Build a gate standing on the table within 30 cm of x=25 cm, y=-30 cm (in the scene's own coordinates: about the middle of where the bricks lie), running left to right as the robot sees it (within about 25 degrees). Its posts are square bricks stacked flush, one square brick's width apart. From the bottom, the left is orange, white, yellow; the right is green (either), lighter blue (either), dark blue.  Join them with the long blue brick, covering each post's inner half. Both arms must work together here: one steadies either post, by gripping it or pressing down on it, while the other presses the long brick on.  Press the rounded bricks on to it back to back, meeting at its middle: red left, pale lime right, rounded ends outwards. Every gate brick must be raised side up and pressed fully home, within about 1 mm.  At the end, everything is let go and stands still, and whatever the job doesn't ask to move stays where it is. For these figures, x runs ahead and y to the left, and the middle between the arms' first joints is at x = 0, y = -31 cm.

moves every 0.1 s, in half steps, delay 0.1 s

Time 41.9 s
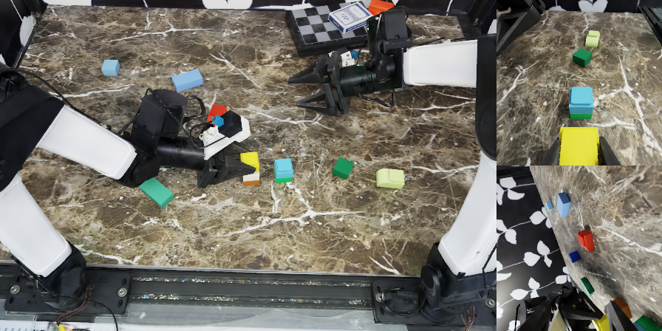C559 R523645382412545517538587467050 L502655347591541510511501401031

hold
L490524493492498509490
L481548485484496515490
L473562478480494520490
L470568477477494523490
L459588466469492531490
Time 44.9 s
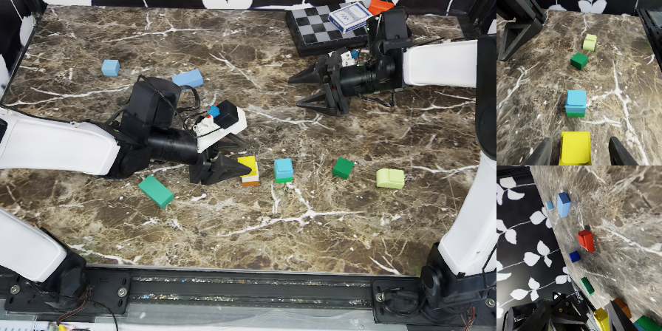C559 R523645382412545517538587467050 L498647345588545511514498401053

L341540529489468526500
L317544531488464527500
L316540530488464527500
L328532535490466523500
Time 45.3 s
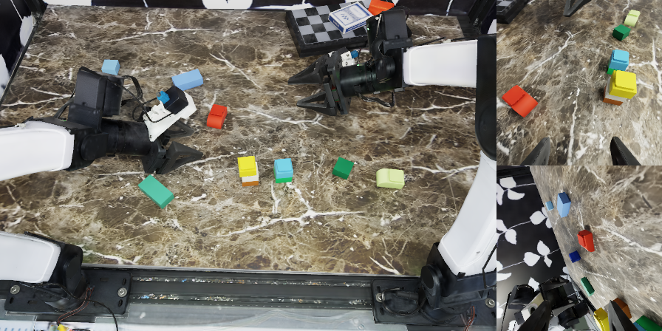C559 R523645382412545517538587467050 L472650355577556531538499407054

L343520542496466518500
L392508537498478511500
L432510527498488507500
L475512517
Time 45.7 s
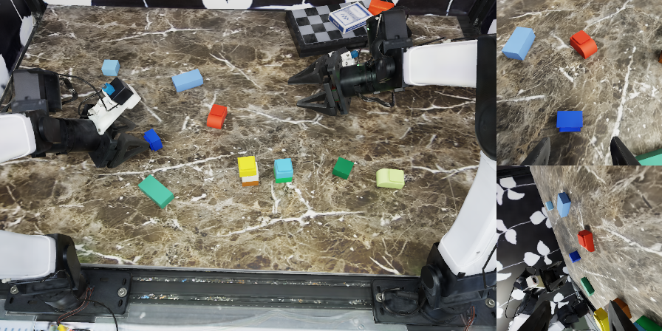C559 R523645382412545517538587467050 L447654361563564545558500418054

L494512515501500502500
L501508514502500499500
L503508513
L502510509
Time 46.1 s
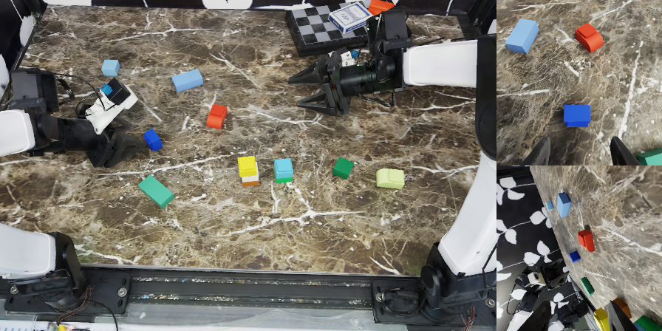C559 R523645382412545517538587467050 L445655362562565545558501419054

L501510504
L501508502
L501508502
L501508502
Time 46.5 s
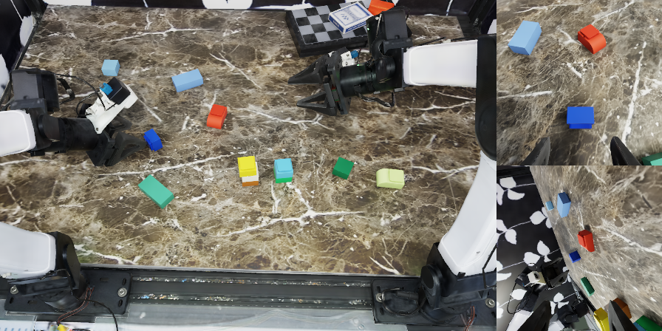C559 R523645382412545517538587467050 L445655363562564546559501419054

L500508500
L502506499
hold
hold
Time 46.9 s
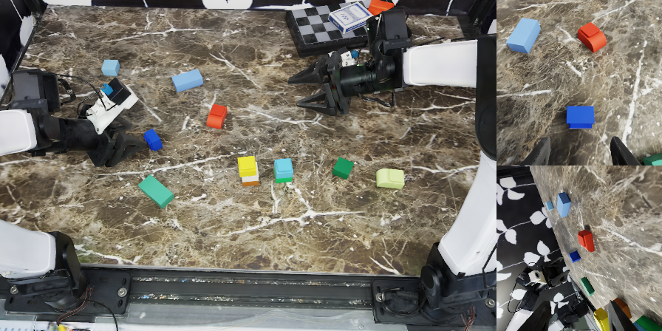C559 R523645382412545517538587467050 L445656363562564545559501419054

hold
L507508512503500500500
L511516524506498501500
L516528528
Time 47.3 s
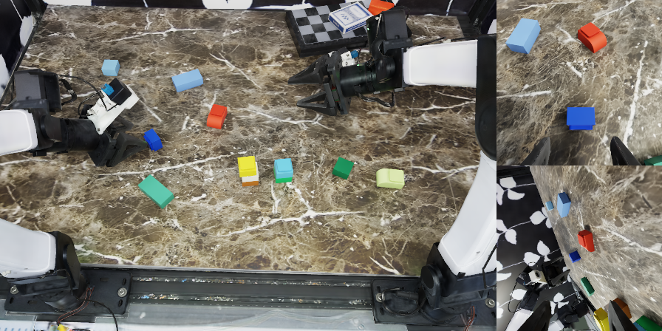C559 R523645382412545517538587467050 L446657364562564545558501419054

L516530528
L515530526506496501500
L515526526504498502500
L512522519503498500500
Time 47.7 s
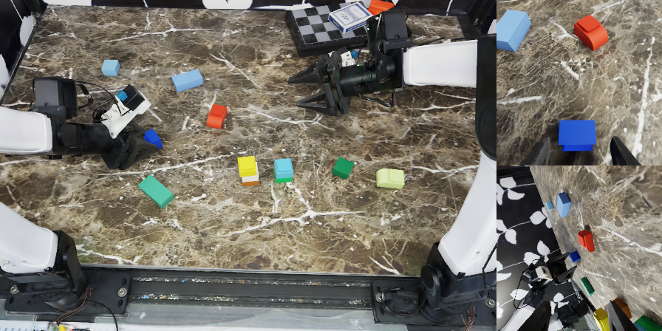C559 R523645382412545517538587467050 L450664366563564544558499418054

L508518511501498502500
L502508509
L499502508
L496498508
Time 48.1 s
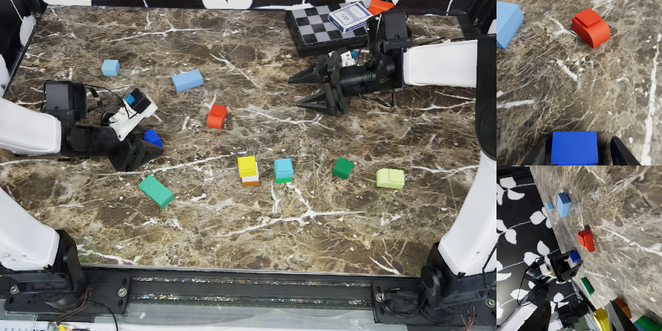C559 R523645382412545517538587467050 L452667367563565543558498418054

L496500505
L498500504
L498500504
hold
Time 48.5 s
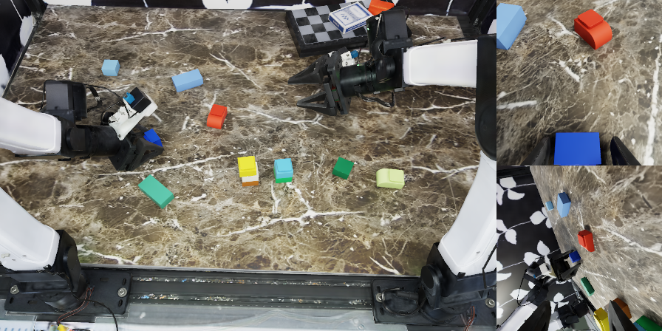C559 R523645382412545517538587467050 L452667367563564544558499419054

hold
hold
hold
L500500500500500500460
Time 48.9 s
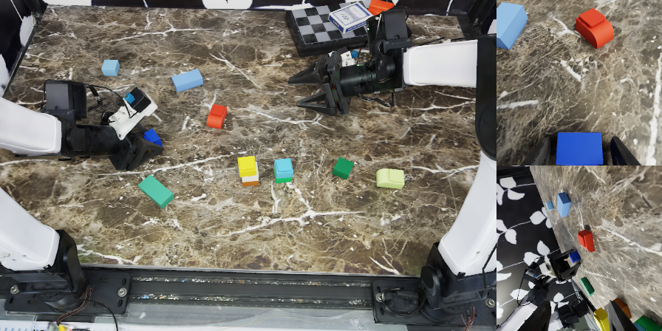C559 R523645382412545517538587467050 L451667367562565544558500419054

L500500500500500500460
L500500500500500500464
L500500500500500500470
L500500500500500500470
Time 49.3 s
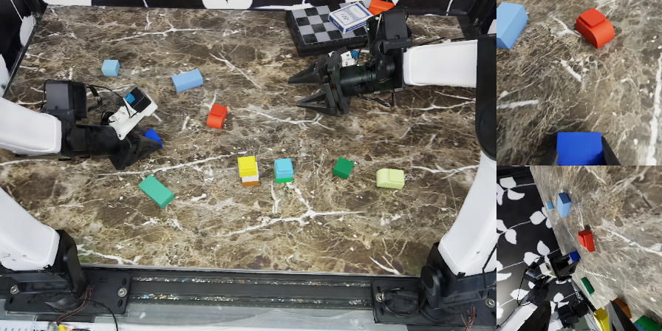C559 R523645382412545517538587467050 L451667367562565544558500419031

L500500500500500500470
L500494493494502499490
L500488487490502500490
L505476481494508515490
L509462478501516527490
L530448477516538553490
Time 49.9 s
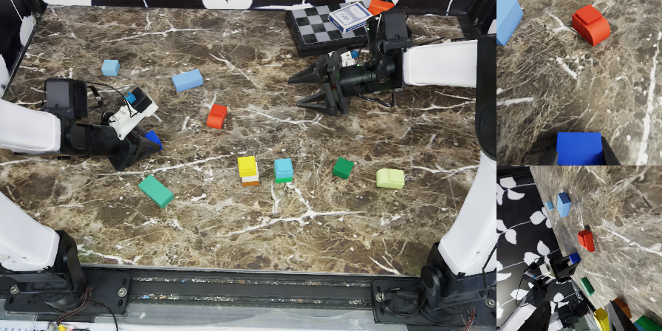C559 R523645382412545517538587467050 L452666365561568541557499418031

L546446478526556573490
L564448471532570589490
L567454469534576597490
L564458469536576600490
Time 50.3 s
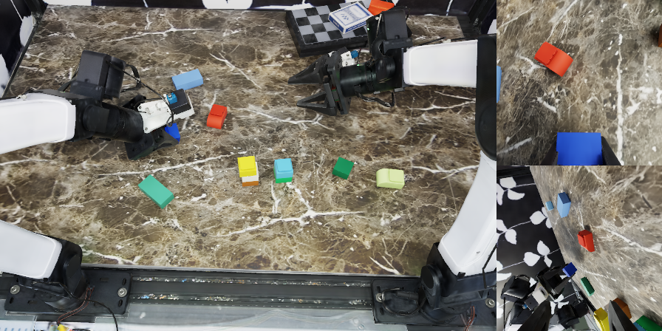C559 R523645382412545517538587467050 L466655363550579536524527407031

L565456473540578602490
L563466474540578602490
L563472477540578605490
L563474480543578606490
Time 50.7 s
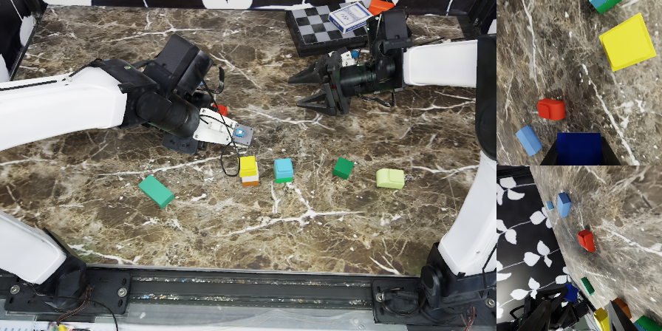C559 R523645382412545517538587467050 L485647357528589537465545418031

L565472483544578604490
L571476484545578602490
L577478486545578599490
L575496486541570587490
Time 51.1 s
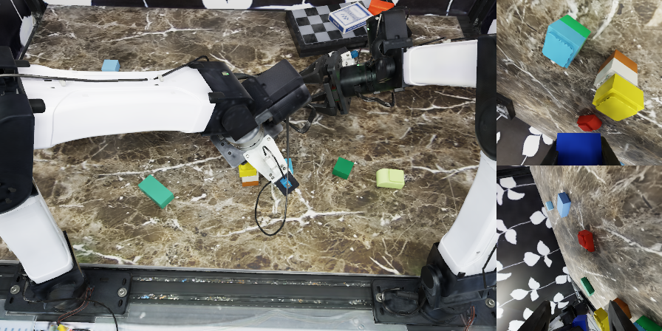C559 R523645382412545517538587467050 L505645352507587548417532454031

L570512487535564576490
L542530493527542555490
L526538501519526535490
L502532509511512522490
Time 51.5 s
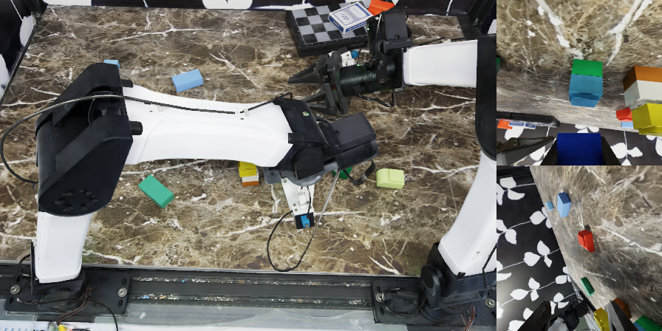C559 R523645382412545517538587467050 L519651346498580560401507487031

L494524512508506514490
L487514510506502511490
L483512508504502512490
L483508508504502512490
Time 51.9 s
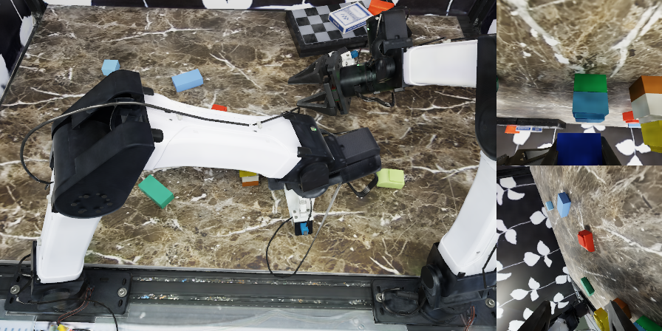C559 R523645382412545517538587467050 L520654347497578562401504490031

L485506507503500510490
L485506507503500510490
L485504507503500510490
L485504507503500510490
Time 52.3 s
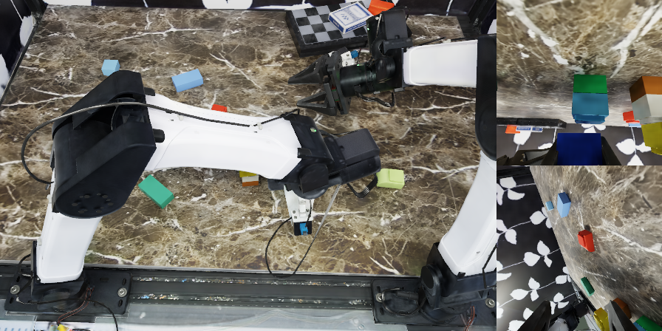C559 R523645382412545517538587467050 L520654347497578563400504491031

L485502504502500509490
L490502503499500506490
L491502502
L494500502
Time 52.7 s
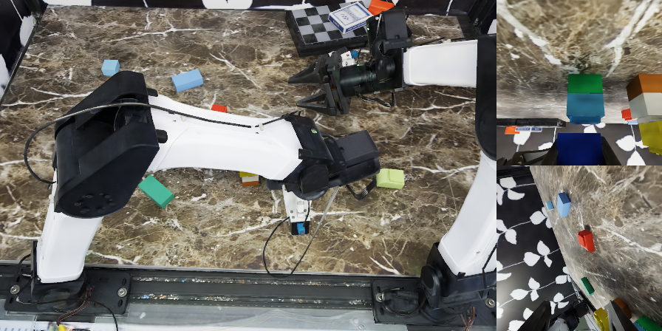C559 R523645382412545517538587467050 L519655347495577564400501491031

hold
hold
hold
hold
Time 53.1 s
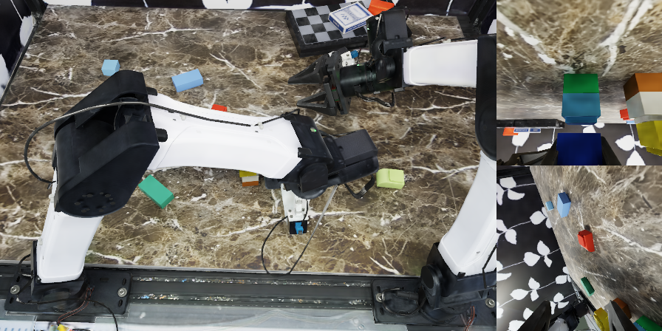C559 R523645382412545517538587467050 L518655348494577564400500491031

hold
L500502500
L498502501
L498504501
L500504503
L504502502
L506502501502500496490
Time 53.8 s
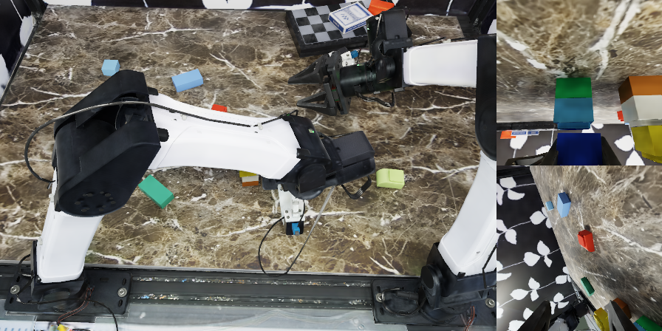C559 R523645382412545517538587467050 L517656348492577563400498491031

L508502501
L508502501
L508500501
L508498501
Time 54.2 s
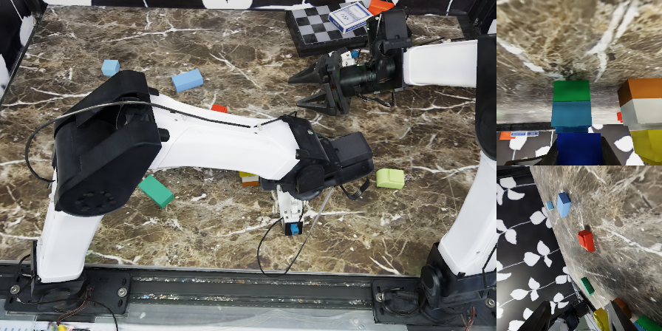C559 R523645382412545517538587467050 L517657348493577563400498491031

L508498501
L508498501
L508498501
L506498501
L506498501
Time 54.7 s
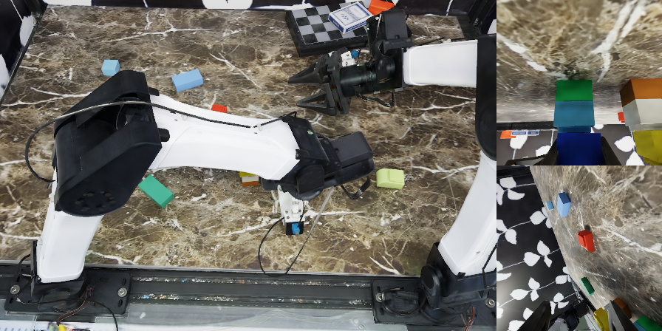C559 R523645382412545517538587467050 L517657348493577564400499491031

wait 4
L503500498
L505498496
L505498496
L505498496
L503498498
L504498499
L503498498
L503498498
L504496499
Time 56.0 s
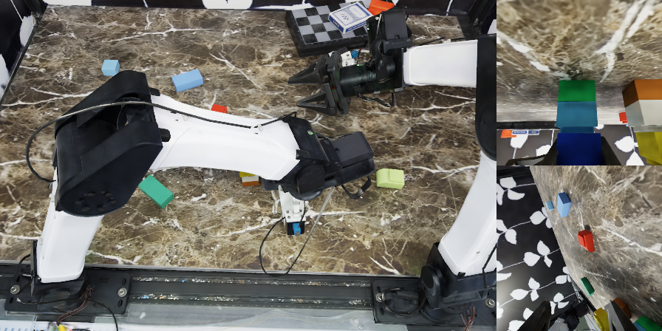C559 R523645382412545517538587467050 L518657348494577564400499491031

L504496499
L503496500
hold
hold
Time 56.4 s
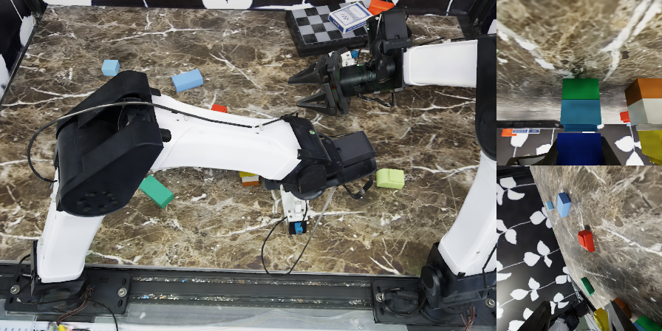C559 R523645382412545517538587467050 L518656348494577564400500491031

hold
L493518490494500505490
L487536483487502510490
L483546475483502511490
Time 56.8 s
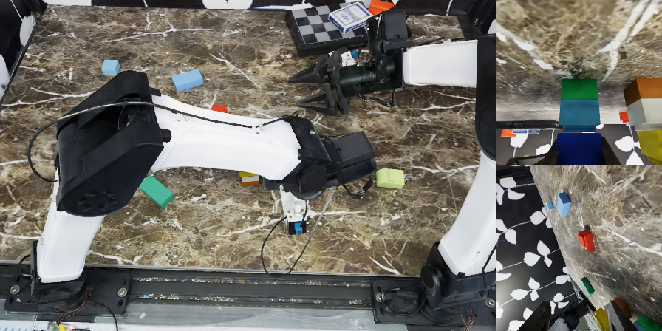C559 R523645382412545517538587467050 L518657348493577564400499490031

L481552472478502511490
L472566463474502515490
L466582455467504520490
L460592448461504522506
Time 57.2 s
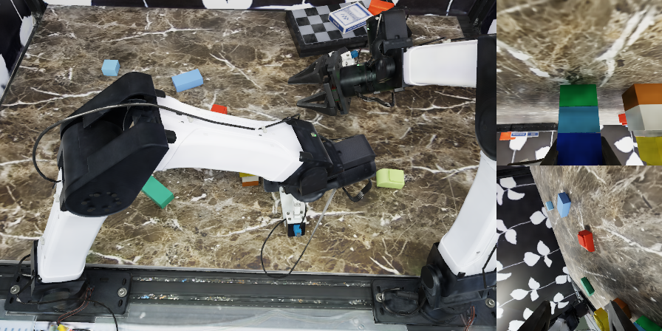C559 R523645382412545517538587467050 L518658348492577564400498490031

L451604439457504526500
L451604439457504526500
L451602439457504526500
L451602439457504526500
L451602439457504526500
L451602439457504526500
L451602439457504526500
L451602439457504526500
L451602439457504526500
L474556469478502514500
L496510501501500504500
L498504501501500502518
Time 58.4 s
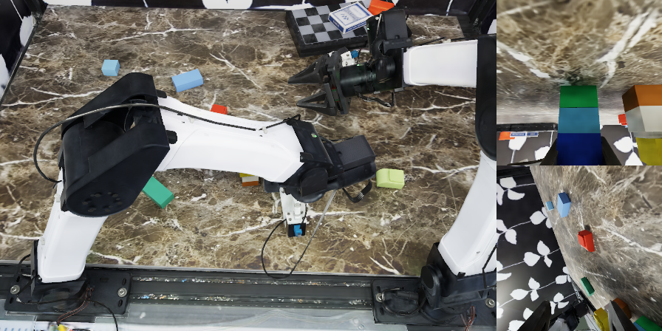C559 R523645382412545517538587467050 L518658348492577564401498490031

L498500501500500500518
L500502500500500500512
hold
L493482498498500504500
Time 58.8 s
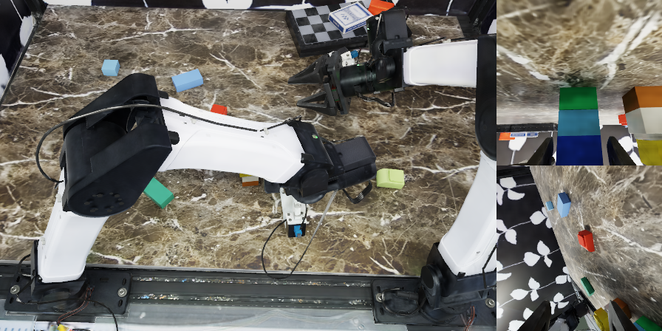C559 R523645382412545517538587467050 L518658348492576564401498490049

L488466497498500507500
L493442498497500502500
L497426500499500498500
L492438503497494490506
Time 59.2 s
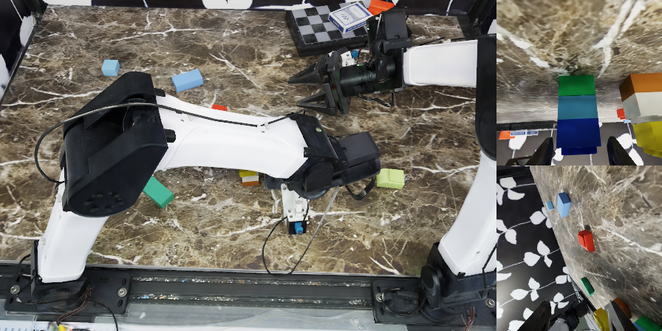C559 R523645382412545517538587467050 L518654348490577563401496490049

L485454507493486485506
L458472527481462469500
L438486547472442453500
L407486579464418440500
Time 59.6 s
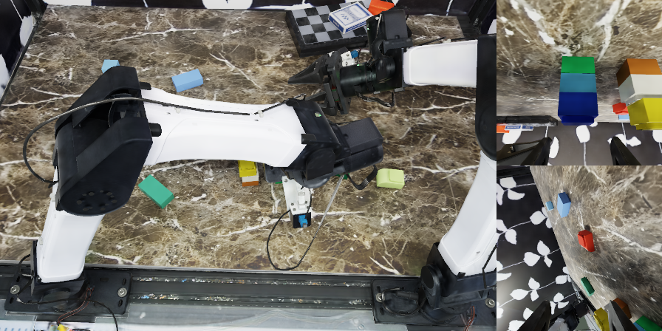C559 R523645382412545517538587467050 L516650350490579560402502481054

L389488592458404432500
L388490593457400427500
L392494590456400426500
L396496582456402426500
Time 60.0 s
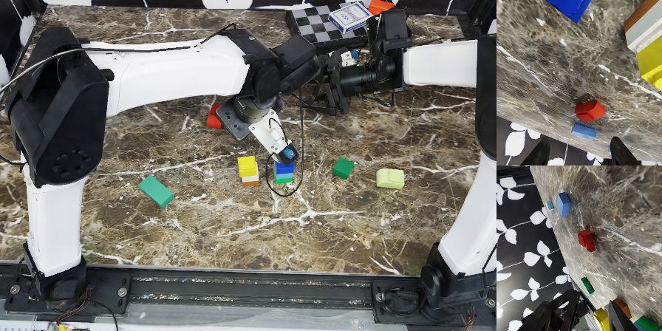C559 R523645382412545517538587467050 L496648369489591541428521434054

L402492580455402424500
L409484585458400422500
L415478593459400420500
L418492590461406426500
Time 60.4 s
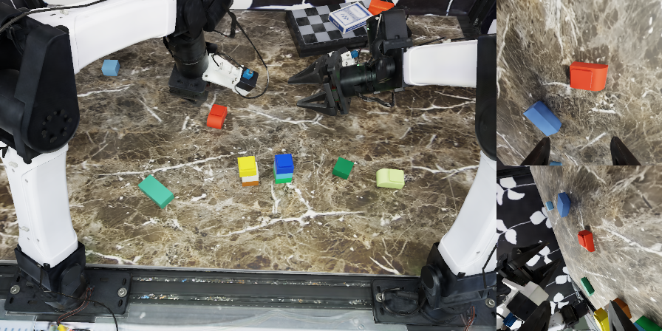C559 R523645382412545517538587467050 L474647387504597522484522404054

L417502586461412432500
L439502565472436446500
L458496550482456461500
L492500526492478473500
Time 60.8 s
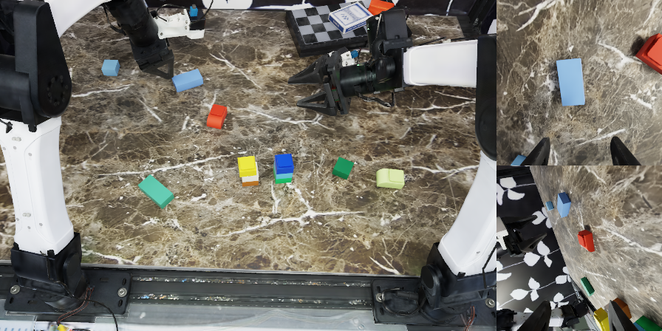C559 R523645382412545517538587467050 L456648403522596515533507406054

L516506518499492478500
L524522509499498483500
L524536512502500486500
L524542505499500488500
